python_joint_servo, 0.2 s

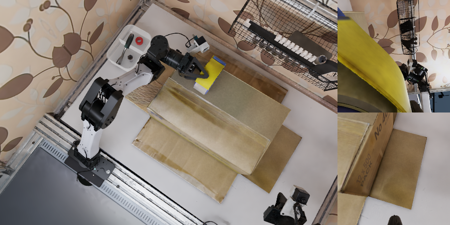R joints -20 54 55 -51 -23 -26, 264 -332 227, 68 17 -71, 24 -97 0, 0. L joints -6 125 87 48 83 -91, 471 83 254, 1 -100 2, -15 2 99, 30. Camera 157 21 1065, 17 12 -98, 54 -84 -1
right.servo_j([-0.355, 0.948, 0.957, -0.892, -0.403, -0.448])
right.gripper.move(0.000)
left.servo_j([-0.105, 2.190, 1.514, 0.841, 1.442, -1.593])
left.gripper.move(0.030)

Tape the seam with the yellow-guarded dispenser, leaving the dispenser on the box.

left.servo_j([-0.096, 2.170, 1.540, 0.810, 1.438, -1.591])
left.gripper.move(0.000)
